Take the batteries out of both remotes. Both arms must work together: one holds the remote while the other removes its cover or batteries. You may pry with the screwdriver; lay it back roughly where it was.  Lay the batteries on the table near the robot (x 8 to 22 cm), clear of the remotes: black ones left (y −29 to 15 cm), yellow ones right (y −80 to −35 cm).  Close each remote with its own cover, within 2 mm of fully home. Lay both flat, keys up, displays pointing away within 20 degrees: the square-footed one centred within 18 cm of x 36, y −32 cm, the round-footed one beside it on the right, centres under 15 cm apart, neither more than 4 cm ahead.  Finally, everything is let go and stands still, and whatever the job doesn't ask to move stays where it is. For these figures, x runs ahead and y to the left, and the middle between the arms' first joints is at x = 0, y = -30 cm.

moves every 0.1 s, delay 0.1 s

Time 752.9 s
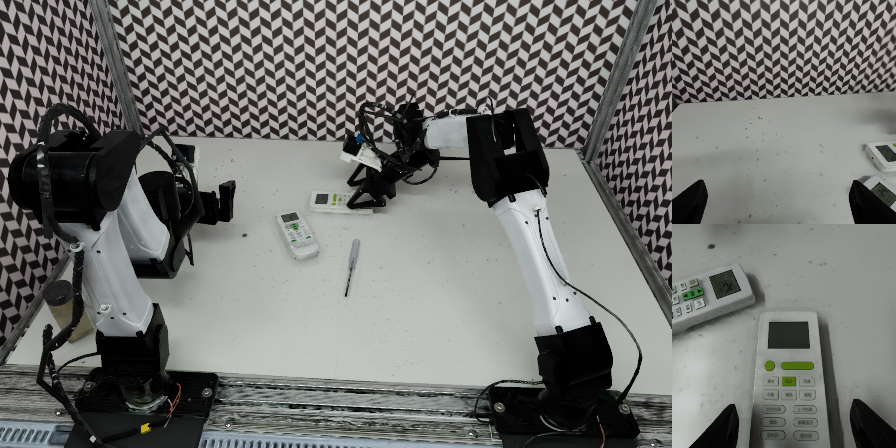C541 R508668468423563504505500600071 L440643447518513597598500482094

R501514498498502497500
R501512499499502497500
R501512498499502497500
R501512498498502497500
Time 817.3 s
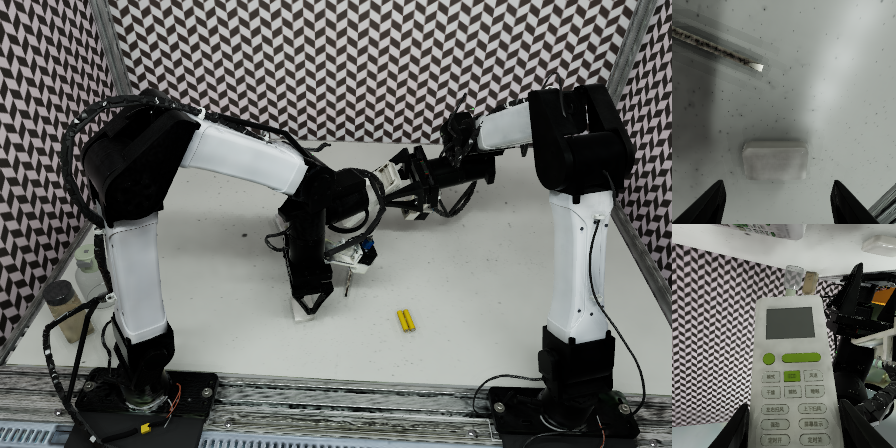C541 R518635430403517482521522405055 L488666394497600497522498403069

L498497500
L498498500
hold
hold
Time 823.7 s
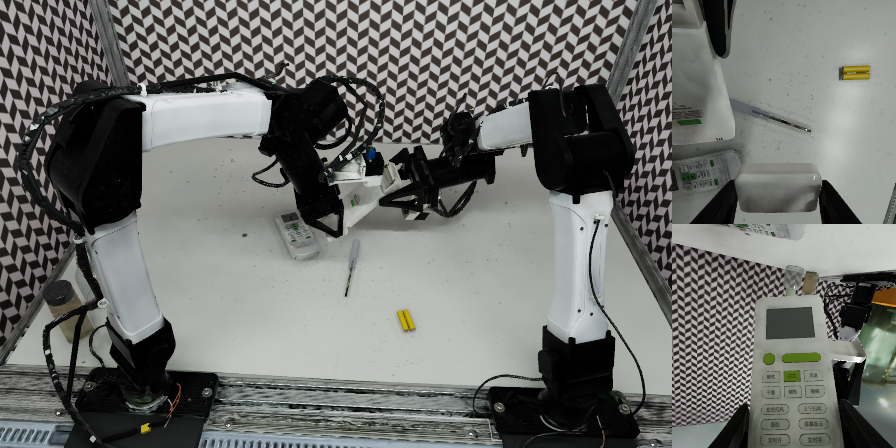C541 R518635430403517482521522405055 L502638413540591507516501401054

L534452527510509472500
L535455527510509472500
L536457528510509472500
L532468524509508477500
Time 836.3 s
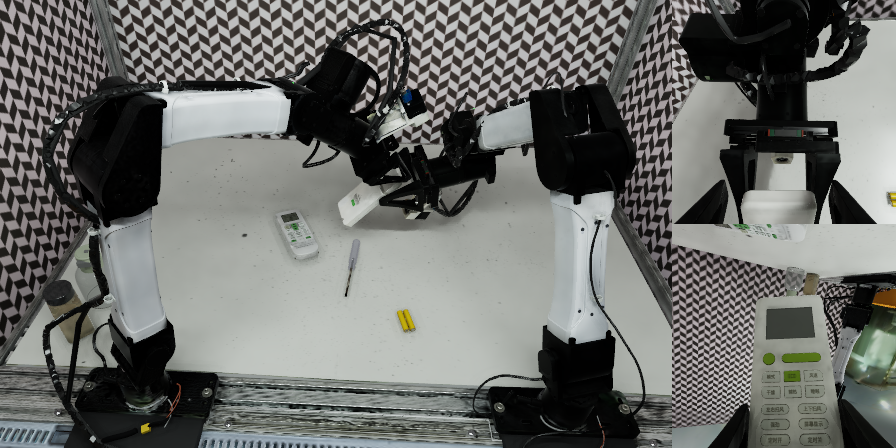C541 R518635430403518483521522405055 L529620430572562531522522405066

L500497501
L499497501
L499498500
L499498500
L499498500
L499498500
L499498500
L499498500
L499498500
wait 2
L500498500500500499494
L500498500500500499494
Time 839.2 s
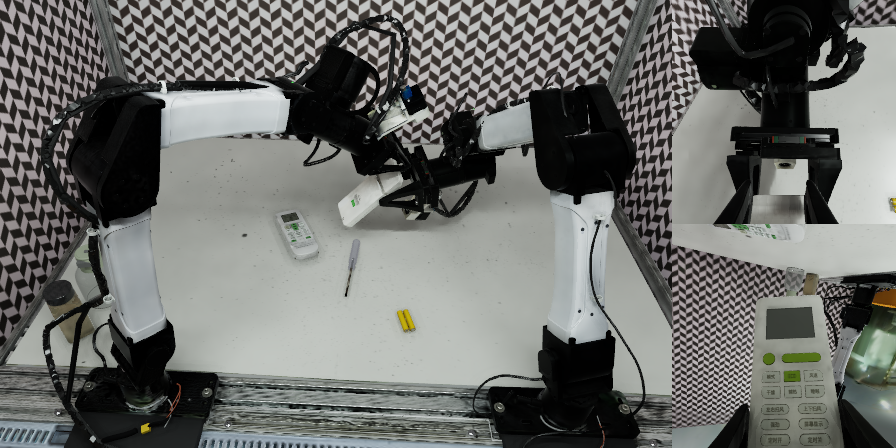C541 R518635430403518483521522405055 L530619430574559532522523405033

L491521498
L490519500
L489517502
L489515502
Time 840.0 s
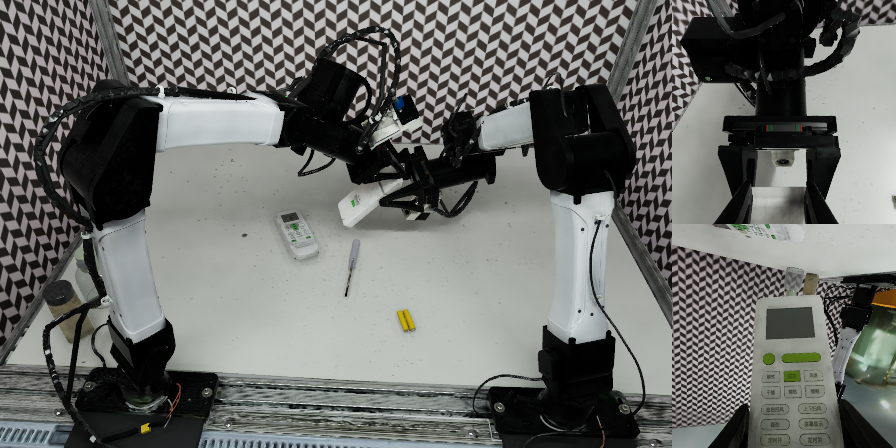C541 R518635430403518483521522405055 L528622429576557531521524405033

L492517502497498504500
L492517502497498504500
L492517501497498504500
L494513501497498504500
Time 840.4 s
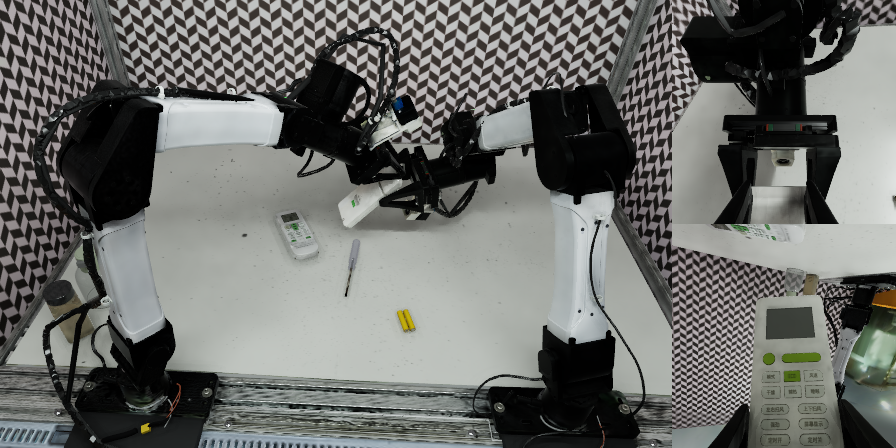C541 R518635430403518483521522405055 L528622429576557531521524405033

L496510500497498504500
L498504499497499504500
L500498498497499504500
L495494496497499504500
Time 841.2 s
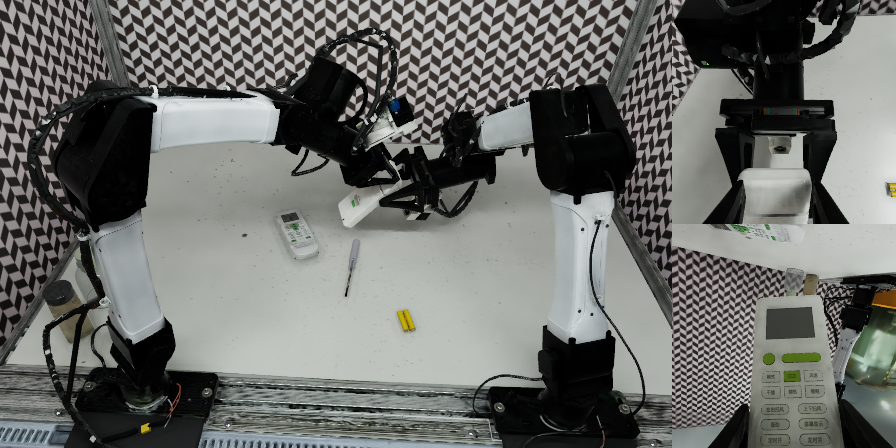C541 R518635430403518483521522405055 L525623428573561531522522405049

L491489496
L493494495
L494496495
L494497495
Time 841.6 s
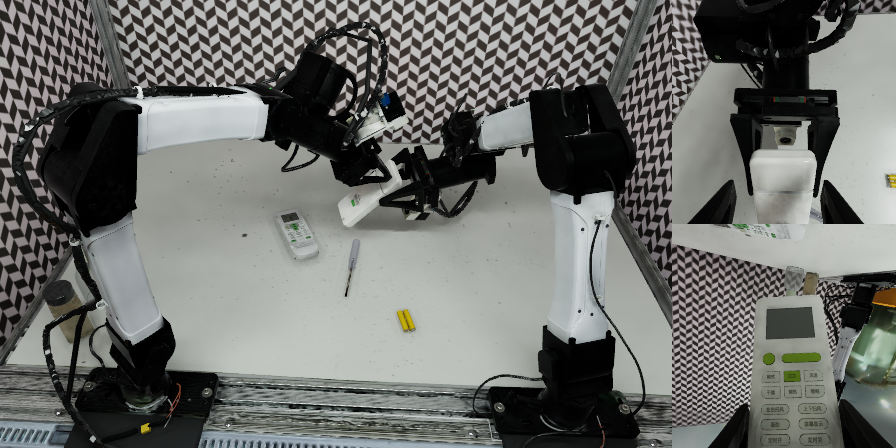C541 R518635430403517483521522405055 L521621428572561532523523405055

L495496494
L498495494
L502493495500502498500
L504493495500502497500
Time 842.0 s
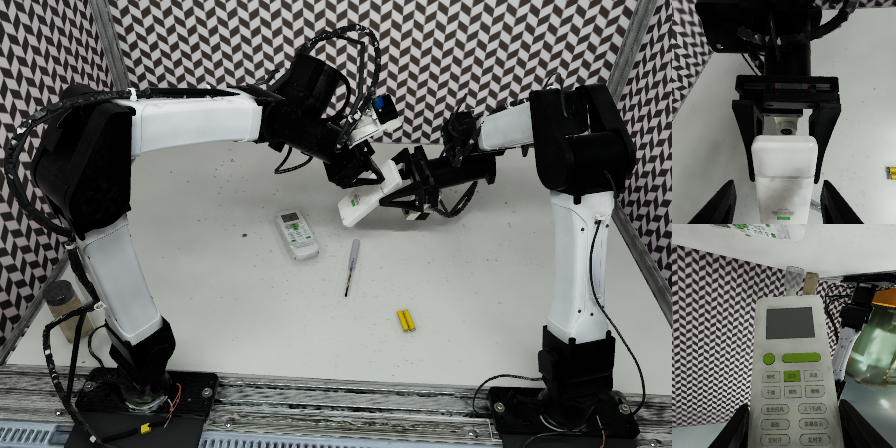C541 R518635430403517483521522405055 L518622428571562533523523406055

L504494495500502498500
L504494496500502498500
L504493496500502498500
L504494497
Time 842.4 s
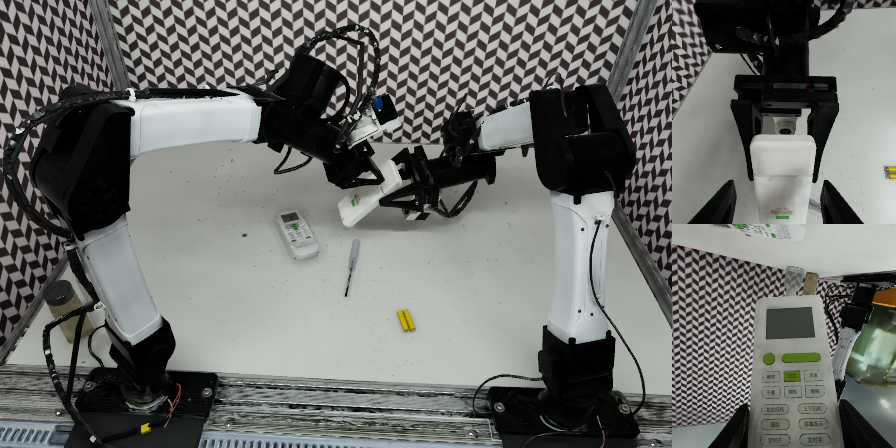C541 R518635430403517483521522405055 L518622428572562532523523405055

L503494498
L502495499
L502495500
L501496501
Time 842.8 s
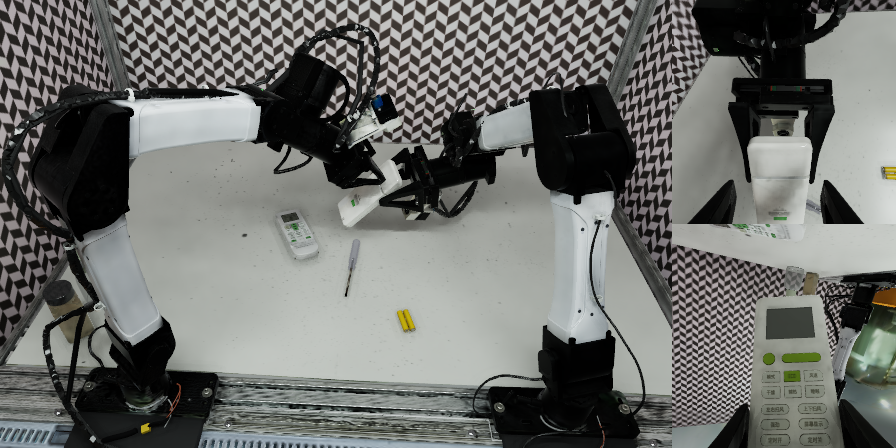C541 R518635430403517483521522405055 L519621427573561531522522405055

L501496501
L501496502
L501496501
L501497502
L500499501
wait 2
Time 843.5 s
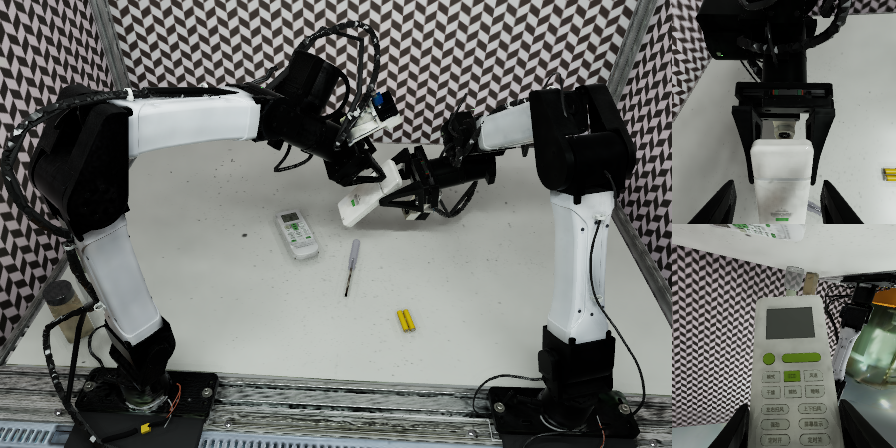C541 R518635430403517483521522405055 L519620427573561532522523405055

L504499501500500500494
L508498501500500500494
L516498502500500500488
L524502503499499500488
L526513505497499502488
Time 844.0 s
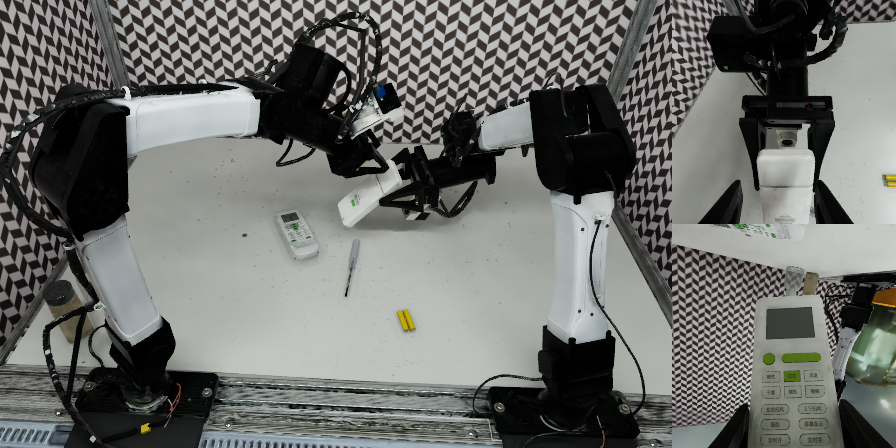C541 R518635430403517483521522405055 L521616427575558532522524406044

L524524508496498503492
L515529510497497503495
L509527510498497503500
L503522509
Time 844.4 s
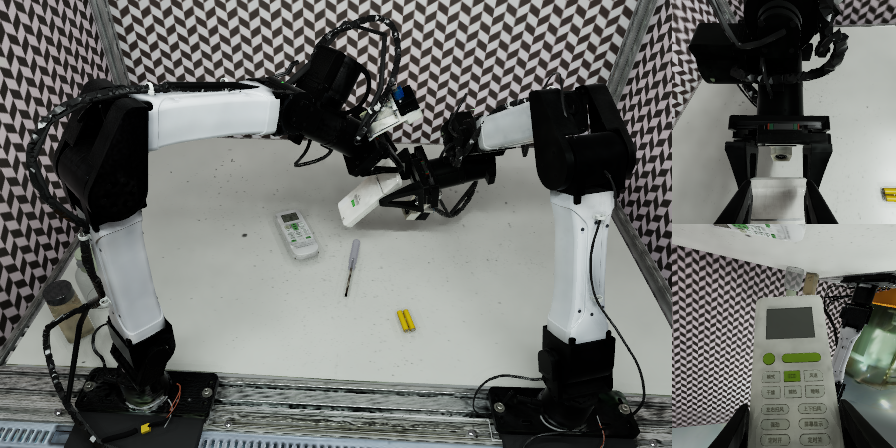C541 R518635430403518483521522405055 L527618428574560530521522405033

L499523507
L496527506
L493532504
L493529503
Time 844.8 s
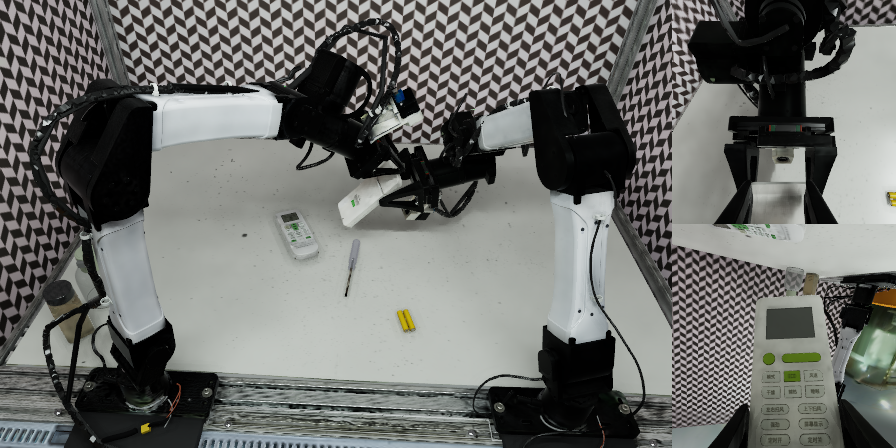C541 R518635430403518483521522405055 L527620428574559531522522405033

L494523505
L495517505
L495517504
L495517503
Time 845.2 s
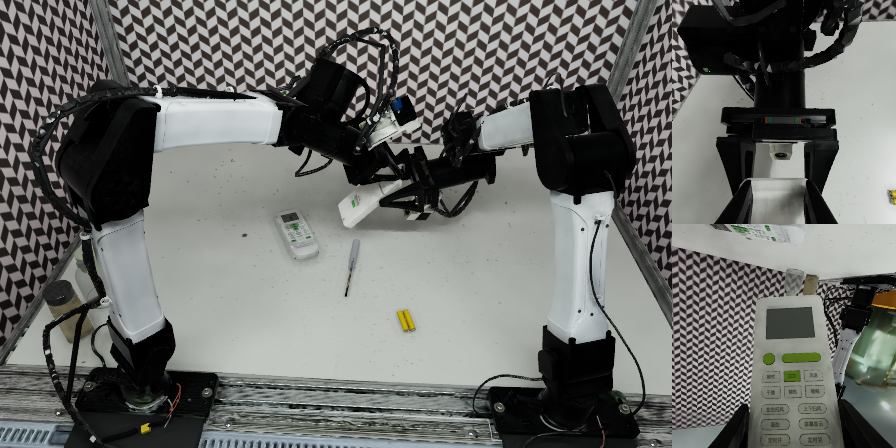C541 R518635430403518483521522405055 L527623429574559531522522405033

L495517503
L495517503
L495517502
R499497499 L494515502499499503500
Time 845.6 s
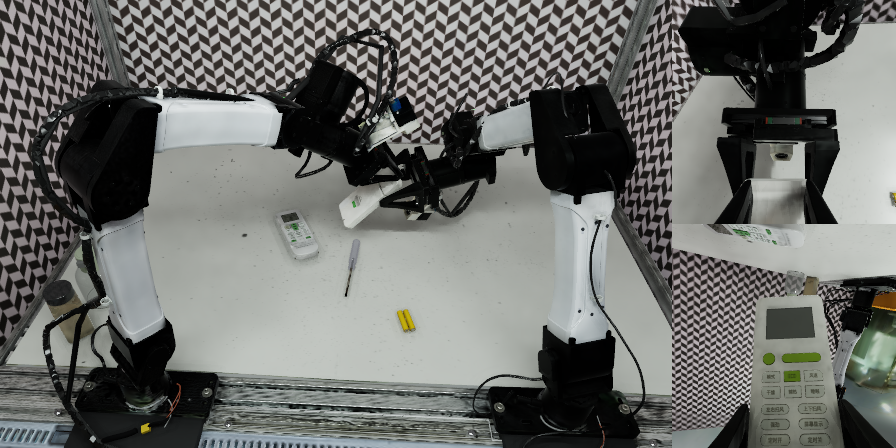C541 R519636430403520483521522405055 L527623429576558531522523405033

R499497499 L494514501498499504500
R499496499499499503490 L495514500498499504500
R499496498499499503490 L495513500498498504500
R499496498499499503490 L496511500498498504500
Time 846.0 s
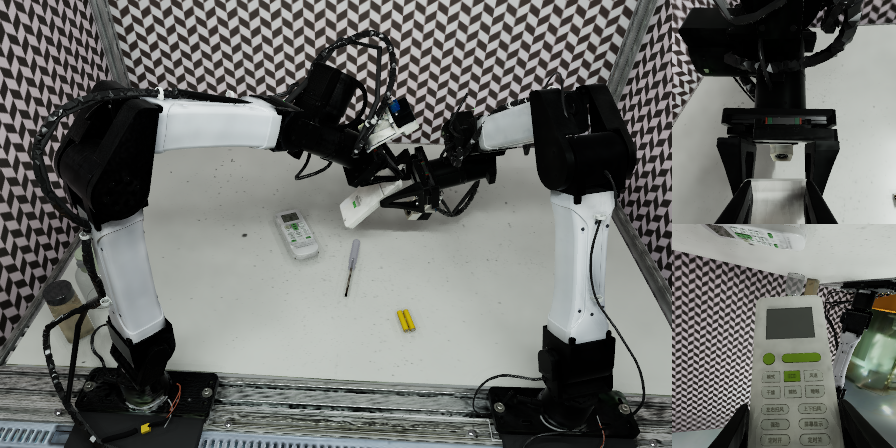C541 R519636431403520484521522405055 L527623429576557531521523405033

R499496498499499503490 L498508499497498504500
R499496498499499503490 L501502499497498504500
R499496498499499503490 L504496498497499504500
R499496498 L500490496498499504500
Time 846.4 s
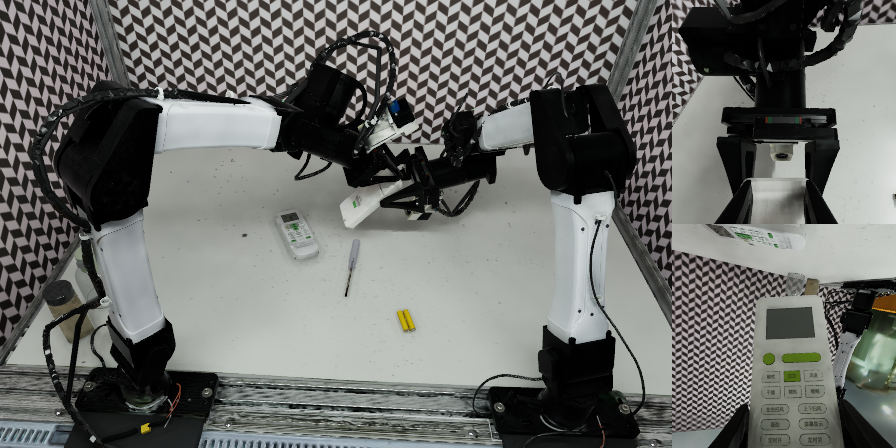C541 R519636430403520484521522405055 L527623429576557531521523405033

R499498499 L497487494498499503500
L494489493498499502523
L491489492499500501523
R500502501 L490487492500500500513
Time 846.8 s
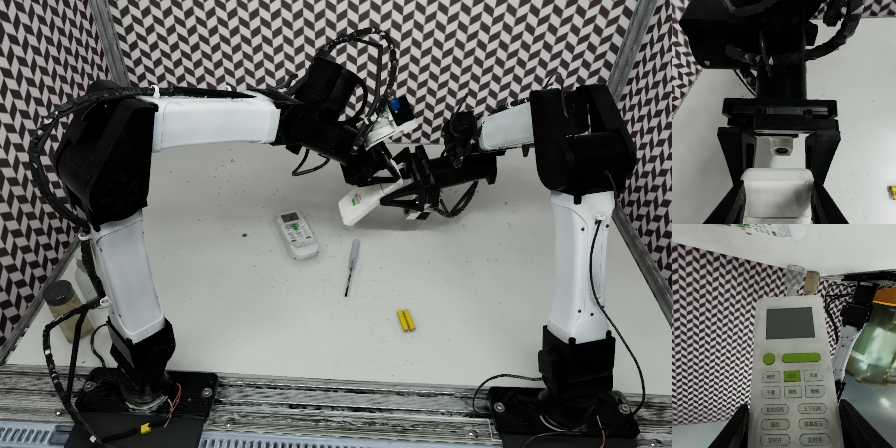C541 R519634430403516483521522405055 L525624429572562531522522405048

R500506502501501497490 L493481493502501497500
R500507502501501496490 L496477493503502495500
R500508502502501495490 L499473495504502493500
R501508502501501495490 L499472495505502492500
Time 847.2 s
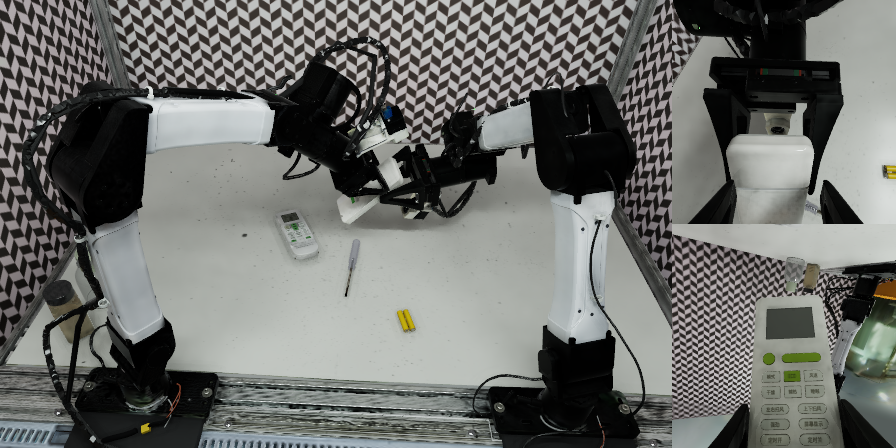C541 R518633430403513482521522405055 L520627427568566530523520405055

R501508502501501496490 L500472495505503492500
R501507502501501496490 L504471496505503492500
R501505502501501497490 L507469497505503492500
R501504501 L509470497504504492500
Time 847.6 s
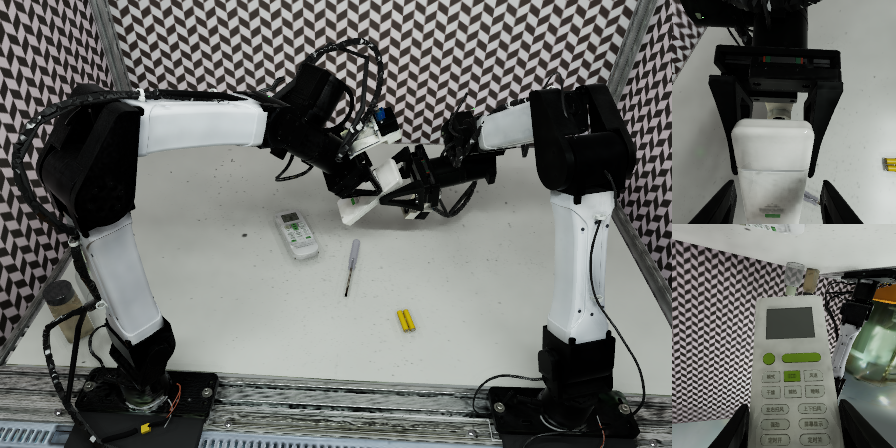C541 R518634430403516482521522405055 L517627427568567531524520405055

R500502501 L509470497504504492500
L510470497505504491500
L510469497505504491500
L510470498505503491500
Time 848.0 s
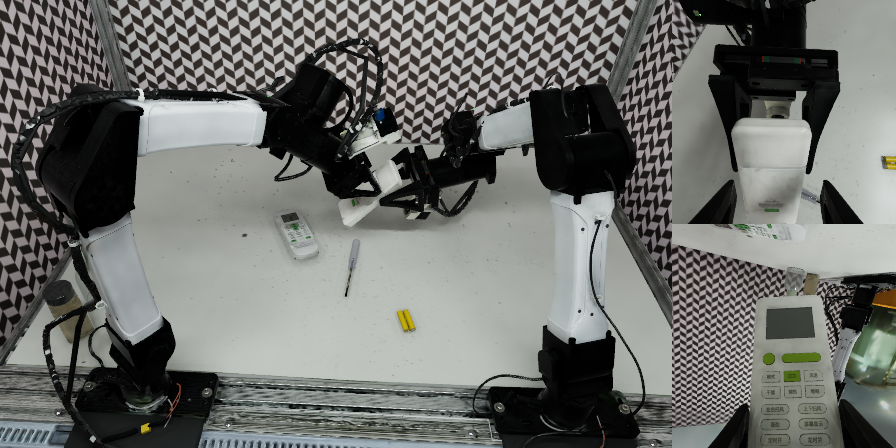C541 R518635430403518483521522405055 L517627427568567530523520405055

L510474499504503492500
L509481501504502494500
L507488502502501496500
L504494502
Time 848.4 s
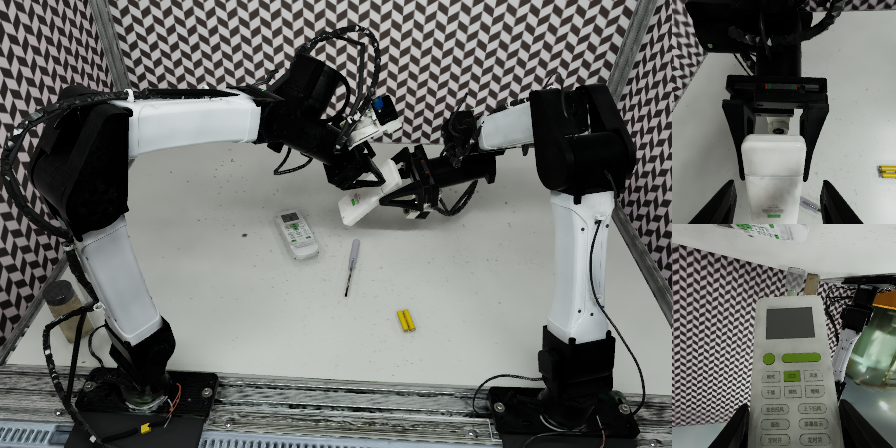C541 R518635430403518483521523405055 L519621426573561531522522405055

L501497501
hold
hold
hold
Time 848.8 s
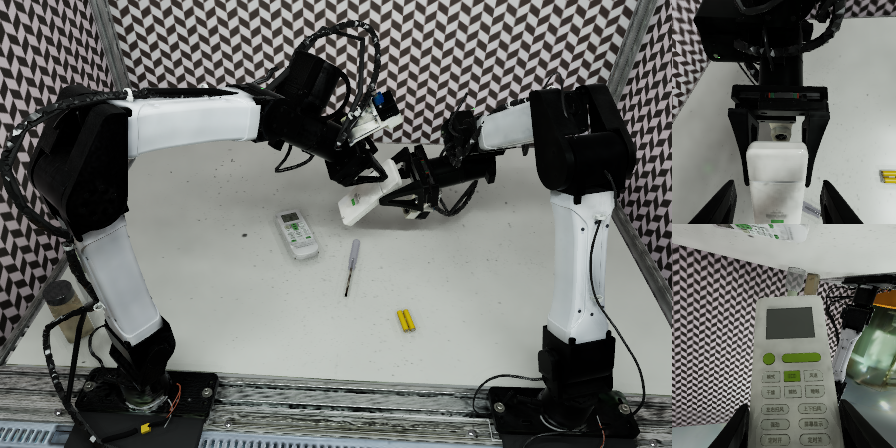C541 R518635430403518483521522405055 L519620427574560531522522405055

L500502500
L500502500
hold
L499502501
L499502501
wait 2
R500499500500500500506 L504501501500500501495
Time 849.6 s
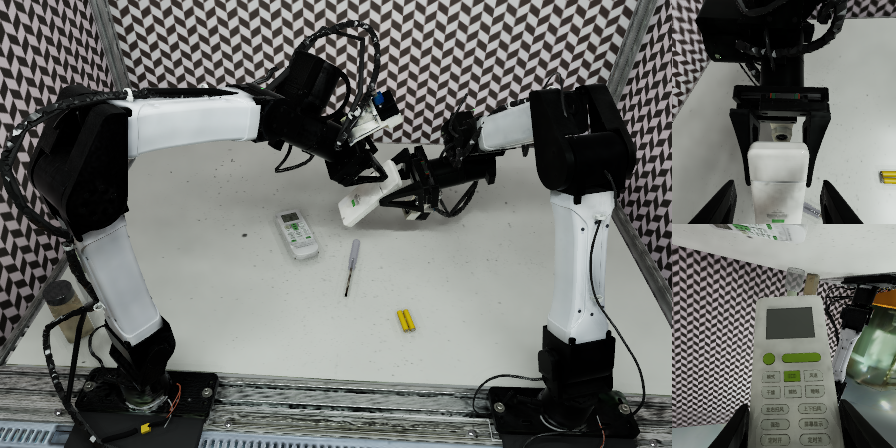C541 R518635430403518483521522405055 L519620427574560531523522405055

L507500502500500501495
L514501504500500501492
L521507505499500502492
L522517506498500504492
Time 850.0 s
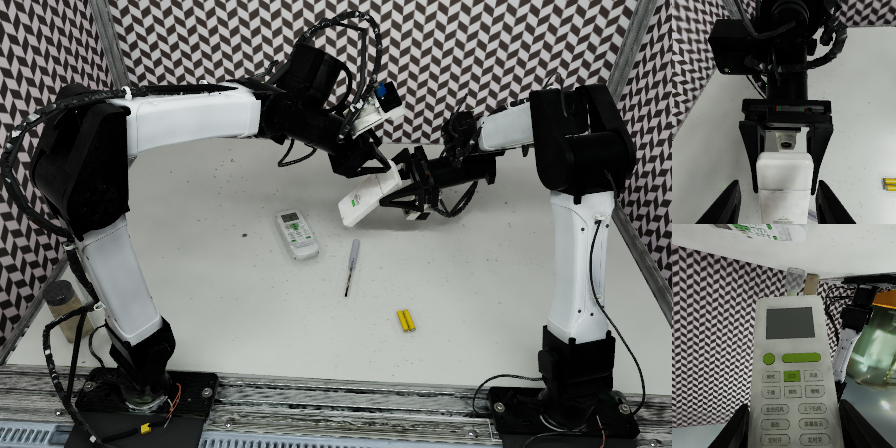C541 R518635430403518483521522405055 L522616428575557532523524406047

L521523507498499504492
L513523507498499503492
L508521507499499502493
L503518506
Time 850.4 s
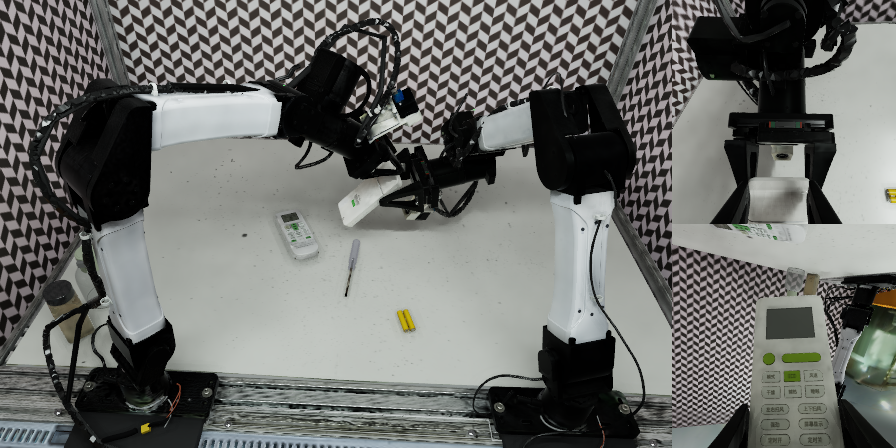C541 R518635430403518483521522405055 L527620429574560531522522405036

L498519505
L495523504
L492529502498499503500
L491528500498499503500
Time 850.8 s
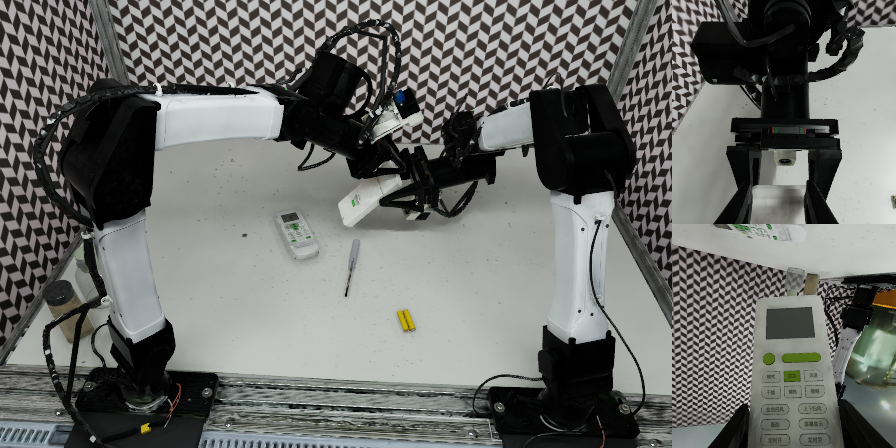C541 R518635430403518483521522405055 L528621430575558532522523405033

L491524501499500503500
L493518501
L492518500498500503500
L492518500498499504500
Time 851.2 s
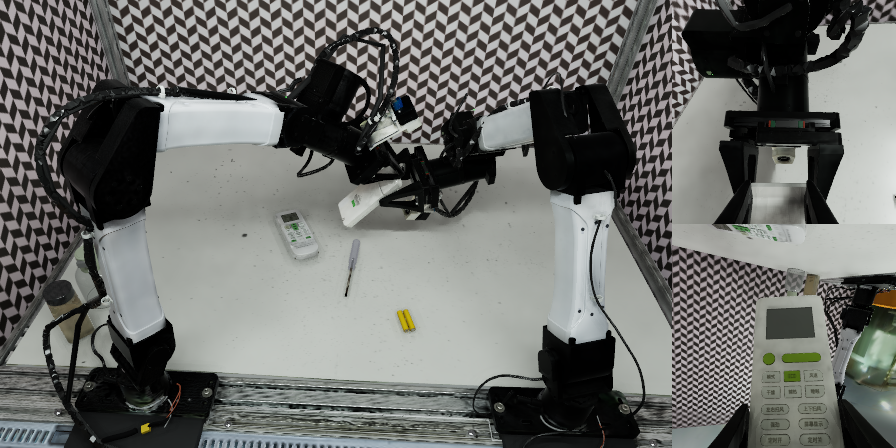C541 R518635430403518483521522405055 L528623430575558532522523405033

L492518500498499504500
L492518499498499504500
L492518499498499504500
L492518499498499504500
L492516499498499504500
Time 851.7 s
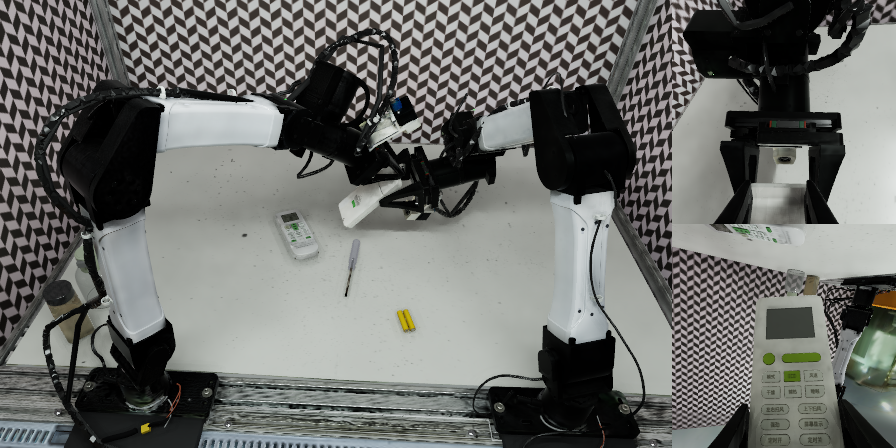C541 R518636430403519483521522405055 L527623430576557532522524405033

R500498499 L493515499497500505500
R500497499 L493514498497499505500
R500497499 L495511498497499505500
R500497499 L497509498497499505500
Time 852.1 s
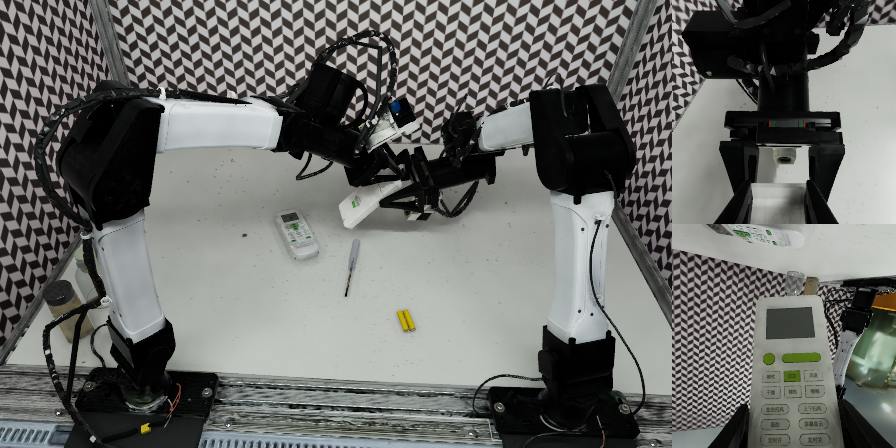C541 R518636430403519483521522405055 L527623430576556532522524405033

R500497499 L500503497497499505500
R500497499 L503497496497499505500
R500497500 L499492495497499504500
R501497500 L496488494498499503500
R501498501 L492489493499500501523
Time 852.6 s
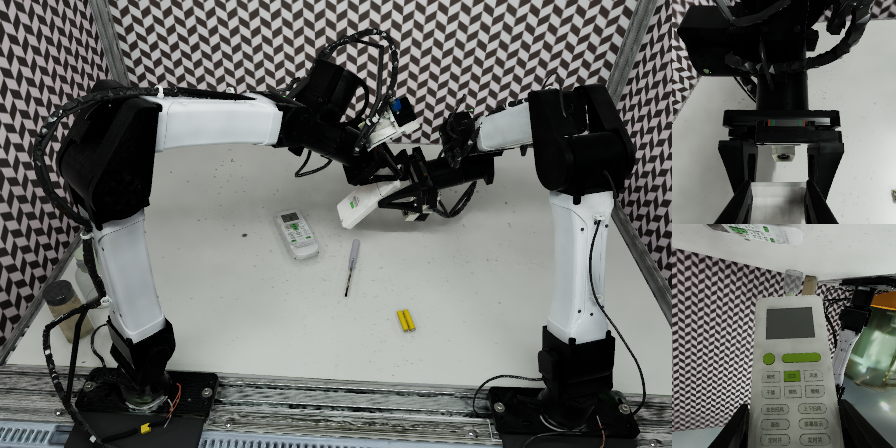C541 R518636430403519482522521405055 L527623429574559531522523405033

R501498501 L489490493499500501523
R501498501 L488491494500500500513
R501502502 L492488497502500497500
R502504502 L498480497504501495500
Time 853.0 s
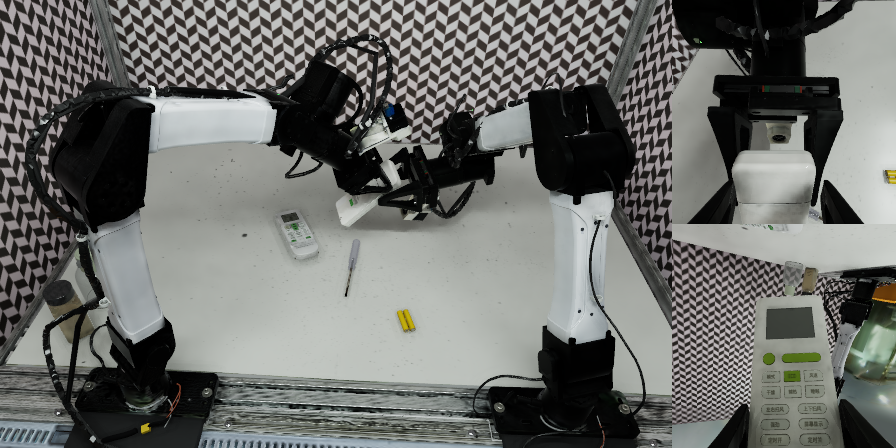C541 R518634429403515482521521405055 L521627428569566530522520404055

R501504502 L501475498505502493500
R501504502 L502473500506502492500
R500504501 L501475499506502492500
R500504501 L505475499506503492500
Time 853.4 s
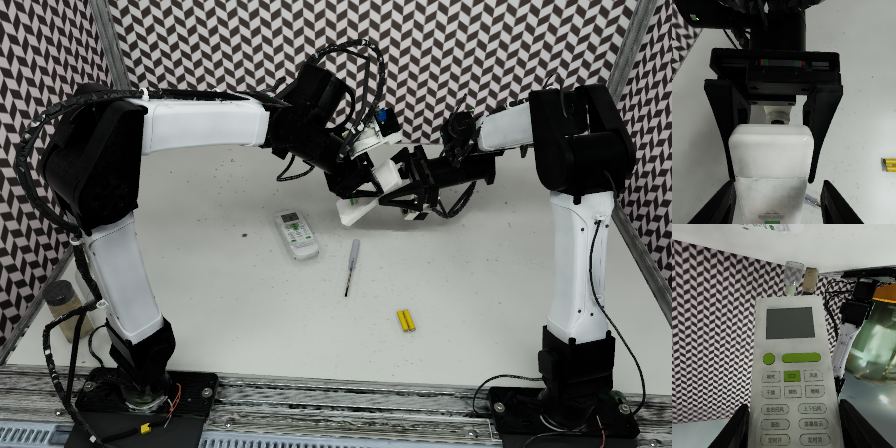C541 R518634429403515482521521405055 L518628427568567530523519405055

R500504501 L509473499506503492500
R500504501 L511472500506503491500
R500503501 L511472500506503491500
R500502500 L512472500506503491500
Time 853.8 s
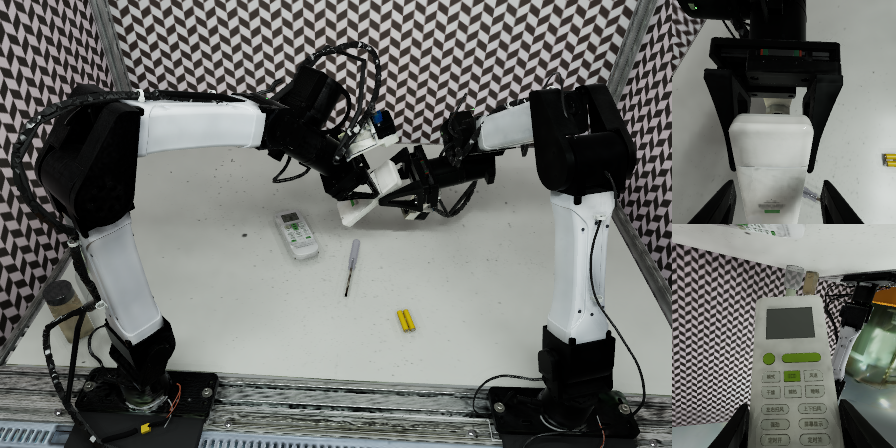C541 R518635430403517483521522405055 L516629427567568530523520405055

L512472500506503491500
L512473501505503491500
L511477501505502493500
L509484502503502495500
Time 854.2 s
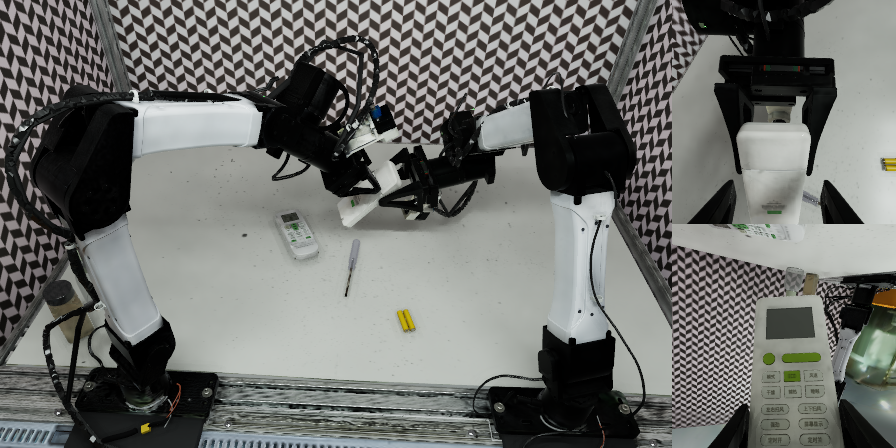C541 R518635430403518483521522405055 L517625427570564531522521405055

L506489502502501497500
L504491503
L503495502
hold
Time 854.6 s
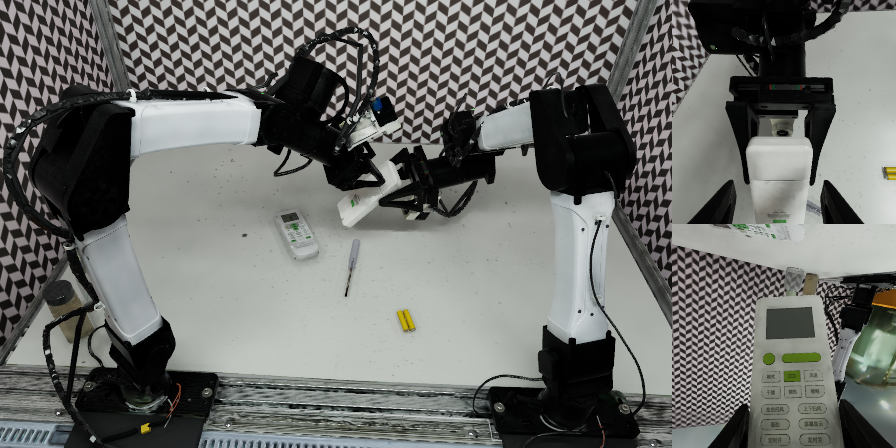C541 R518635430403518483521522405055 L519622427573561531522523405055

L500502500
L499503500
L499503500
L499503500
L499503500
L499503500
L499503500
L499503500
L500503500
L499504499499497500514
L498505498499495500514
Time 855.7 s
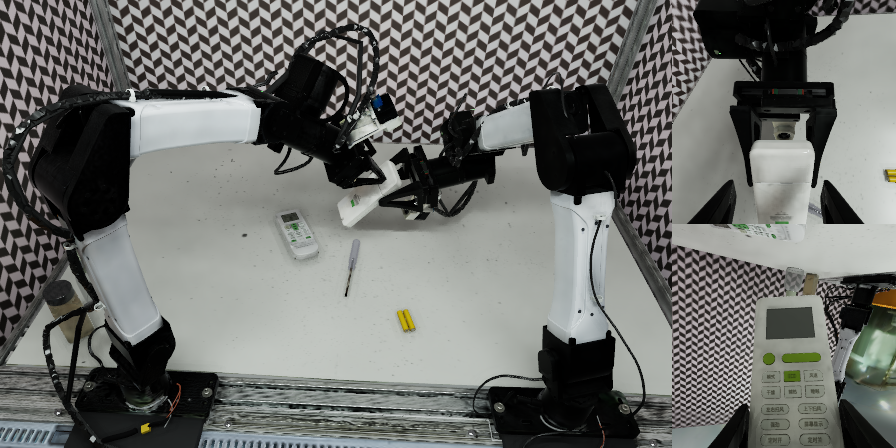C541 R518635430403518483521522405055 L519621428573560532522523405059

R500501500502499499500 L495509497498488499508
R500501501504499497500 L493512495498483498500
R500501502508497492500 L489515493498478498500
R500501505513497488500 L488512496499474497500
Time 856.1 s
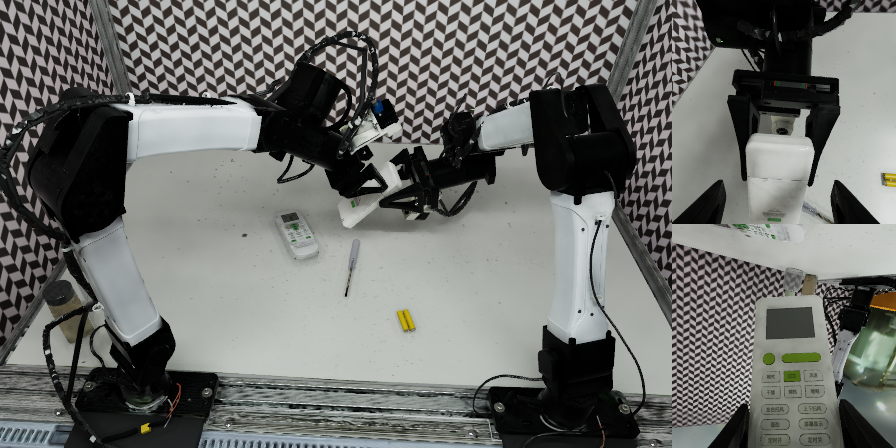C541 R518635429403519482522524405055 L518624426570561536531520407069

R500503507516496485500 L487510500500472496500
R501510504517495482500 L485510502500471495500
R500511502516495480500 L483512503500470495500
R500511503518494480500 L482513504500470495500
